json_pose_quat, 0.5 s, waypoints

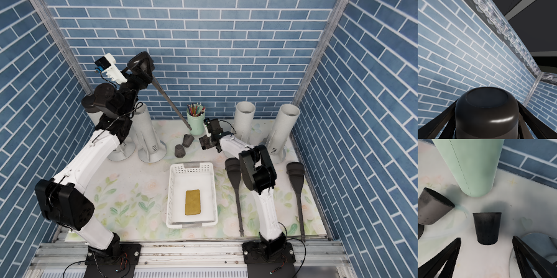R 538 -83 66, 62 17 -76, 36 -93 9, 85. L 495 173 540, 88 -23 41, -43 -75 50, 86. Camera -128 -57 881, 64 -2 -77, -1 -100 1
{"right": {"position": [0.538, -0.083, 0.066], "rotation": [0.021, -0.919, -0.190, -0.344], "gripper": 0.085}, "left": {"position": [0.495, 0.173, 0.540], "rotation": [0.341, 0.535, 0.087, 0.768], "gripper": 0.086}}

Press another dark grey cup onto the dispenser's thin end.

{"right": {"position": [0.566, -0.078, 0.028], "rotation": [0.019, -0.918, -0.191, -0.348], "gripper": 0.086}, "left": {"position": [0.495, 0.173, 0.541], "gripper": 0.047}}
